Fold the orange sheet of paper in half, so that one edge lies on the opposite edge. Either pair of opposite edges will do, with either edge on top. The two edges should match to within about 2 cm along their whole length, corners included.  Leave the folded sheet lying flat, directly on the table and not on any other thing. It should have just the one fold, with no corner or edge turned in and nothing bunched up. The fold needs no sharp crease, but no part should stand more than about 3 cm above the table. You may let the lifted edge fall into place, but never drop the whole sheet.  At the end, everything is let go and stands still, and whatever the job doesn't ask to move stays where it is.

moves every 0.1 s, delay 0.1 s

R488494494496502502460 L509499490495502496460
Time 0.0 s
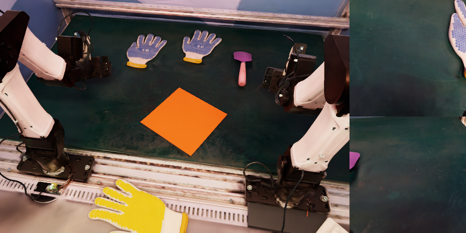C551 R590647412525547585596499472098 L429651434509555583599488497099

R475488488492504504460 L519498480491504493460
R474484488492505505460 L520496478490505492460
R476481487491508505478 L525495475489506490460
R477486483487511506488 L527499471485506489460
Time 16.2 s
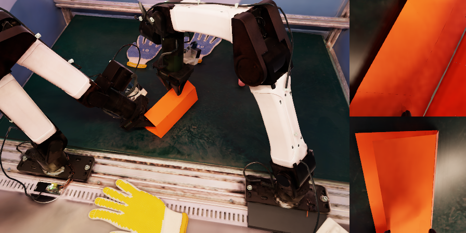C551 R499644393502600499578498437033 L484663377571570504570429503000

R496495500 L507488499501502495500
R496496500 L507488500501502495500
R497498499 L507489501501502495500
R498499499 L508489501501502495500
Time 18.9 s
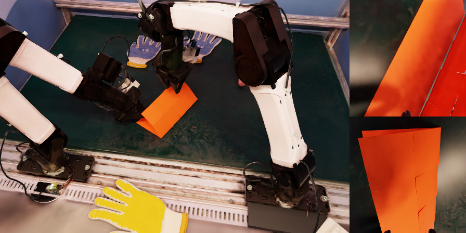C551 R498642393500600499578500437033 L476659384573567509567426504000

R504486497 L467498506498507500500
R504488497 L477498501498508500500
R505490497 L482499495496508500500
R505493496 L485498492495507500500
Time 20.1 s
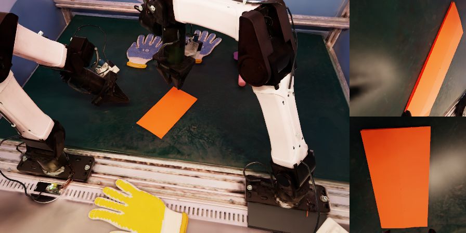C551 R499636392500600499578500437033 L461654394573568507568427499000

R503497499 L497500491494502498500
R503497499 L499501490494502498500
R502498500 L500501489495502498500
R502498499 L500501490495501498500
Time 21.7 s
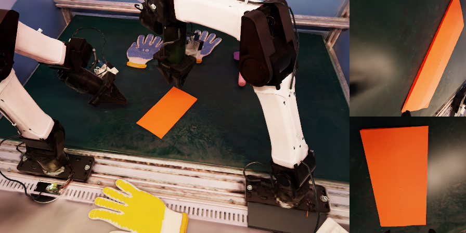C551 R499635391500600499578500437034 L460654392574567502567426501000

hold
hold
hold
hold
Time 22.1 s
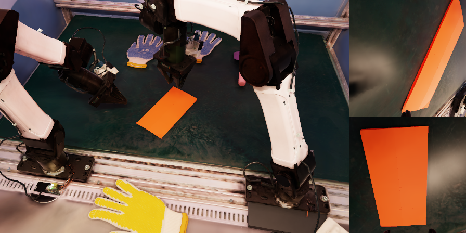C551 R499635391500600499578500437034 L460654392574567502567426501000

hold
hold
hold
hold
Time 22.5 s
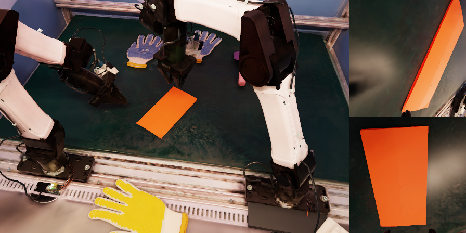C551 R499635391500600499578500437034 L460654392574567502567426501000

done
